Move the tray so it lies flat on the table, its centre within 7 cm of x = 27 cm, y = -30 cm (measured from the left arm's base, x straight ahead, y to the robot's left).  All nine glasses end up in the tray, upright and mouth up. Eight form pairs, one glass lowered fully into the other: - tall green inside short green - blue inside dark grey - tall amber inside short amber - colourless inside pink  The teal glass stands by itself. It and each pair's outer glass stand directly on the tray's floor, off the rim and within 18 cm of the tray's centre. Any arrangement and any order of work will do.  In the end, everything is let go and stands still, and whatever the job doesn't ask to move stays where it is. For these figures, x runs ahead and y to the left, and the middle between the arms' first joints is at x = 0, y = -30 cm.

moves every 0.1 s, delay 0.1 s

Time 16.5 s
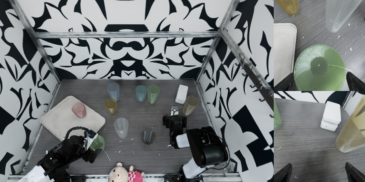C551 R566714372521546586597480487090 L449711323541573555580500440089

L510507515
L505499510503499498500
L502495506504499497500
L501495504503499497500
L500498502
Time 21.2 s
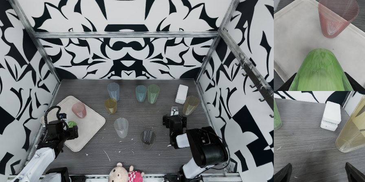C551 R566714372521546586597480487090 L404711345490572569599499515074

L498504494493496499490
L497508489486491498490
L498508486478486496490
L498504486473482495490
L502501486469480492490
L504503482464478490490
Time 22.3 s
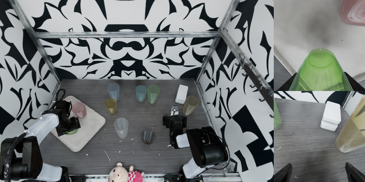C551 R566714372521546586597480487090 L406715344497599511587497550074

L505505480476484488490
L505505485483489492490
L503505490488493495490
L501505491491496498490
L500506492493497499490
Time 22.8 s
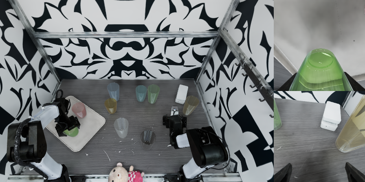C551 R566714372521546586597480487090 L406719343506600496580498560074

L500505490493497500490
L501505488493498500490
L501504487493498500490
L501504487492498500490
L501504486492498500490
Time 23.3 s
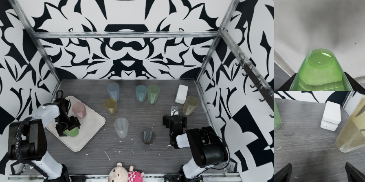C551 R566714372521546586597480487090 L406720344506600496580498560074

L502503486492498500490
L502502486493498500490
L502502486493498499490
L502502486493498499490
L502502488493498499490
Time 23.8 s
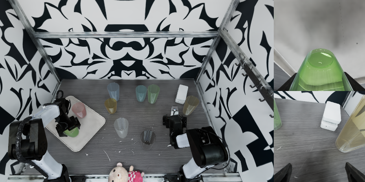C551 R566714372521546586597480487090 L406721342506600493579499561074

L501501491495499500490
L501500494
L500499498
hold
hold
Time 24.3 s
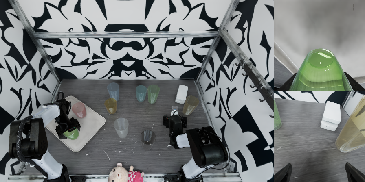C551 R566714372521546586597480487090 L406721340507599489579501562074

hold
hold
L500499502501500500517
L500499502501500500517
L500499501501500500513
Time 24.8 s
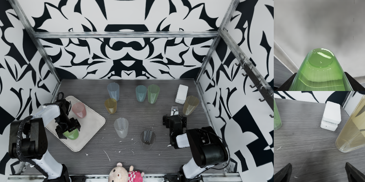C551 R566714372521546586597480487090 L406721340507599489579501562089

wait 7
L500488497499500500500
L501477493497500500500
L501464493497500500500
L501455496
L500452496
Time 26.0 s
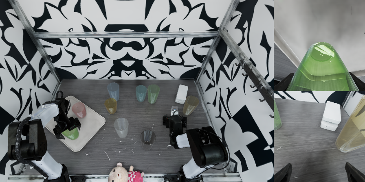C551 R566714372521546586597480487090 L406714339507599488579502562089

L500453494
L501459494498500501500
L502464495499501502500
L514470497504507505500
L526474500509513508500
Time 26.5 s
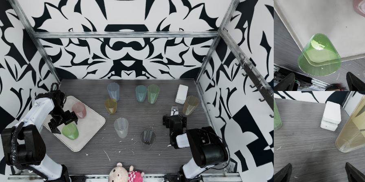C551 R566714372521546586597480487090 L407699340506599490579501561089

L540476501515523510500
L545477500518529511500
L543482500520532510500
L541485503522532509500
L538488506524532507500
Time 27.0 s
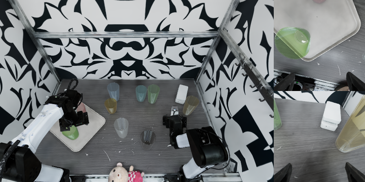C551 R566714372521546586597480487090 L427690338498599511596499526089

L539488509525533506500
L541487511526534503500
L544486512527535500500
L548486512528535496500
L552486512528536494500
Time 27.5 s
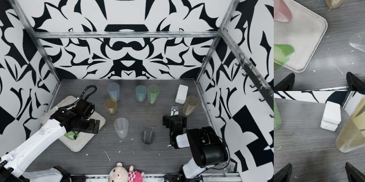C551 R566714372521546586597480487090 L444688336508593536598499481089

L556487513528536491500
L560488513528536489500
L562491510525533487500
L564490508523531486500
L555493508518524488500
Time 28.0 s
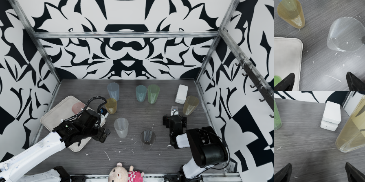C551 R566714372521546586597480487090 L462690335534581548582500443089

L546496508514518490500
L532496509510511493500
L521495508507507495500
L514492507506504496500
L511492506505503496500
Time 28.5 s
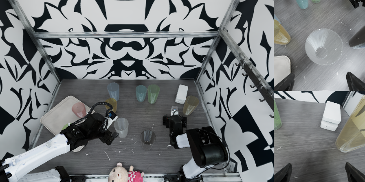C551 R566714372521546586597480487090 L471690336545575549574500433089

L510493505505503497500
L510494505505503497500
L508495504504502498500
L505497503502502498500
L502499501
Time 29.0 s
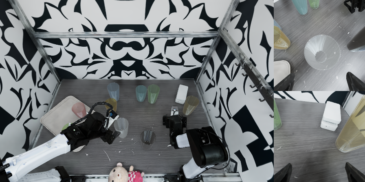C551 R566714372521546586597480487090 L474689337548572551572501431089

hold
hold
hold
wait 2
L503507503501500499500
L507514506503500498500
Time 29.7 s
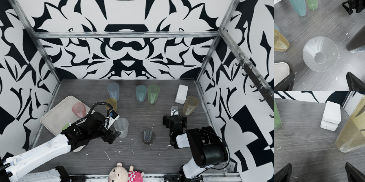C551 R566714372521546586597480487090 L474689337549571550571500430089

L513520512503500498500
L517520517
L522512523503500498500
L524506525503500498500
L523501525502499498500
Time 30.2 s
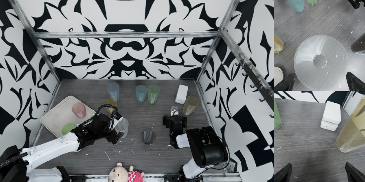C551 R566714372521546586597480487090 L479702342547574548571501430089

L524493525503499498500
L519487520503499497500
L512486514503499497500
L507488508503499497500
L505489506502499498500
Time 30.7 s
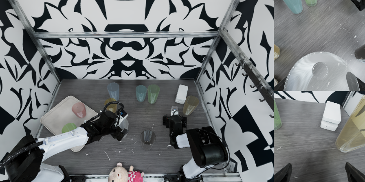C551 R566714372521546586597480487090 L483702346548573549571501430089

L505490506502499498500
L504490506
L504492505
L502495503
hold
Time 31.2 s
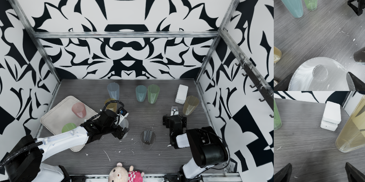C551 R566714372521546586597480487090 L485699348549571550571501430089

hold
hold
hold
L500501500500500500470
L500500500500500500470
L492494500498499501478
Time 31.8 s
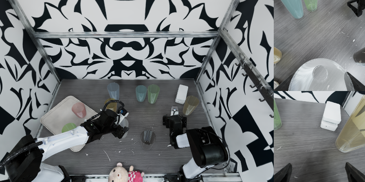C551 R566714372521546586597480487090 L485699348549571550571501430082

L484488500497498503478
L466475509497492503478
L449462518498486502490
L435452527500480500490
L429450529501476500490
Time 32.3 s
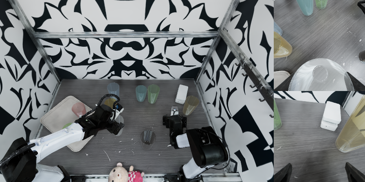C551 R566714372521546586597480487090 L473691354540573554580501440082

L426457528500474500490
L425464527499473501490
L423470528499472501490
L423472528500473501490
L423477529501475501490
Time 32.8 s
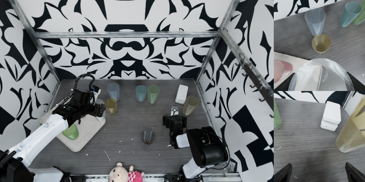C551 R566714372521546586597480487090 L444674368519572567596500472082

L424483531500478501490
L429491531500482501490
L435494530501485501490
L450500521501490501490
L461503514501493501490
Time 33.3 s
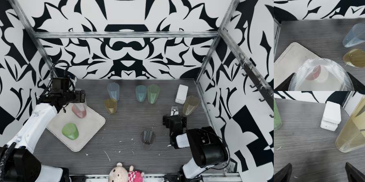C551 R566714372521546586597480487090 L414671381498572569600501502082

L480501508
L491496506
L499493505503502500490
L499493504503502500490
L499493504503502500490
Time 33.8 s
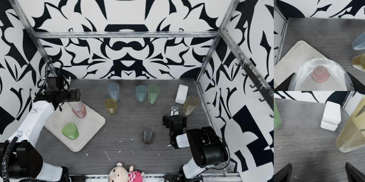C551 R566714372521546586597480487090 L409673382496573568600500506082

L499494503503502501490
L498494503503501501490
L499494503
L499496501
L499497500
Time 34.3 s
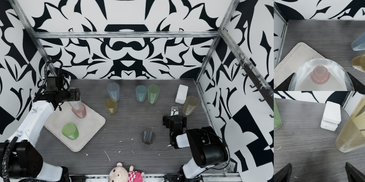C551 R566714372521546586597480487090 L409672383496572570600501504082

L500498500
hold
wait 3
L499508503503500500490
L499517507506500500490
L499537505505500500490
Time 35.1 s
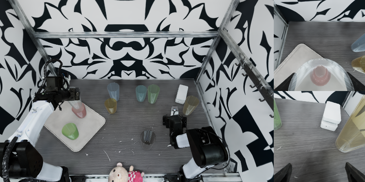C551 R566714372521546586597480487090 L409673384496569572600501504082

L499552502
L499553500501500500490
L499548501501500500490
L499537501500500500490
L500532498497500499490
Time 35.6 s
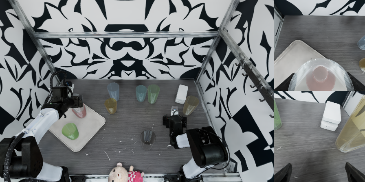C551 R566714372521546586597480487090 L409690383496569572600501504082

L500522498
L500517497
L500516496
L500517496497500500490
L500518495496500500490
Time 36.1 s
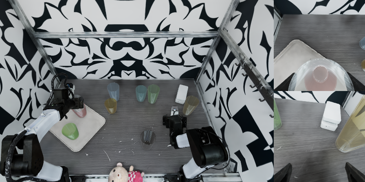C551 R566714372521546586597480487090 L409692384496568573600501504082

L500518495496500500490
L500515495496500500490
L499509497
L499504498
hold
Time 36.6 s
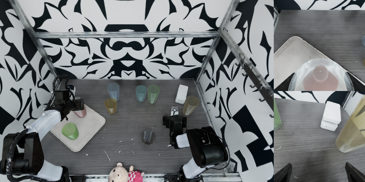C551 R566714372521546586597480487090 L408695383496570571600501504082

hold
hold
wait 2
R499500491495496500500 L500501499500500500514
R497499482489491500500 L500500499500500500509
R498479472488485503500 L501491495498500500507
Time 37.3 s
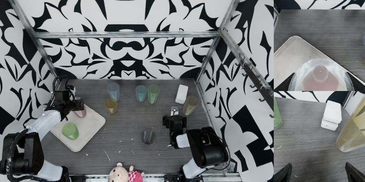C551 R566713371519548586597480490090 L408696382496571571600501504089

R499463466487481505500 L501482490496500500500
R490457454485476506500 L501468489496500500500
R477460445481472507500 L502452491
R460473435477468507500 L508456483500504500500
R451486427474467506500 L513470472498507500500
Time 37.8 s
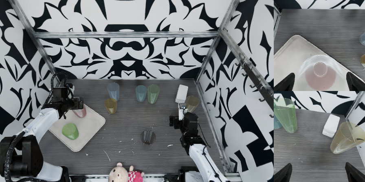C551 R565687359497549587598485512090 L409687381497572570600501504089

R446500424473468505500 L524493449492514500500
R445505425474471504500 L532508433488520500500
R444509429477473503500 L540525423485527501460
R446510433481476501500 L544534423484531503460
R451510443486481501500 L546547440485533504473
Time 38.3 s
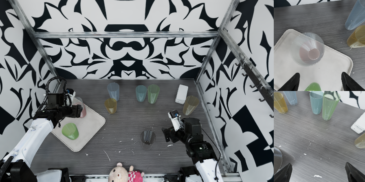C551 R543683334464565567585494552090 L418687360510577563598502482050

R458509453491487501500 L547557456487533506494
R470510468494492500500 L544562471488528506500
R479513478495495499500 L542561481491523506500
R493513490496501499500 L533549487493516504500
R500510497497503499500 L525539489495511502500
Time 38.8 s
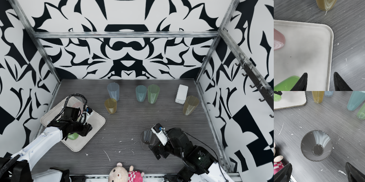C551 R527686319450570551571499571090 L435713345524589539585500448044

R502505501498504500500 L513520495498506501500
R502503502499503500500 L507508499
R501503501 L504500500
R501503501 L503500499
R501502501 L503501497
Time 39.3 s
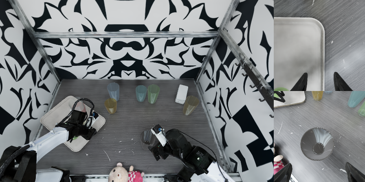C551 R528687319452571551573500569090 L437717345525589538583500445044

L503501496
L502501496
L501501497
L499501497
L499501497
